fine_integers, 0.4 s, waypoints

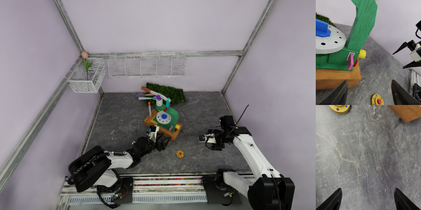R 211 -265 117, 24 26 -94, 97 -3 24, 76. L 234 8 151, 57 -81 -16, -67 -57 47, 63. Camera -113 59 888, 63 -1 -78, -2 -100 0
21133,-26522,11733,-21751,-21794,-5561,7551,23410,776,15088,18506,-4318,12026,6349

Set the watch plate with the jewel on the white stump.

22097,-28289,13163,-22548,-22457,-5490,7562,20477,-1669,10715,18977,-6958,12840,6896
